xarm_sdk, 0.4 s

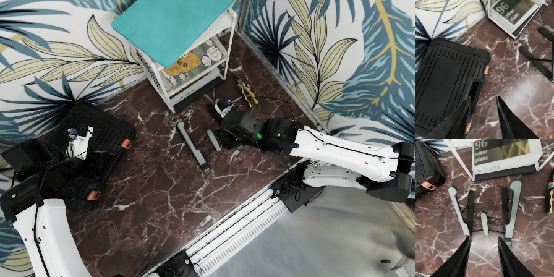R 303 -138 183, 54 16 -83, 0 -98 -18, 47. L 452 240 212, 40 -36 -84, -68 -73 -1, 41. Camera 177 24 814, 20 -16 -97, -56 -83 2
right.set_servo_cartesian([302.6, -138.1, 183.2, -167.4, -32.2, -6.6])
right.set_gripper_position(426)
left.set_servo_cartesian([451.9, 240.4, 212.5, -179.6, -32.4, -43.0])
left.set_gripper_position(368)

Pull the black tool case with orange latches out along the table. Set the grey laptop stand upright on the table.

right.set_servo_cartesian([296.2, -145.3, 175.4, -168.8, -31.6, -7.7])
right.set_gripper_position(428)
left.set_servo_cartesian([422.8, 230.1, 181.0, -188.7, -26.1, -40.4])
left.set_gripper_position(379)
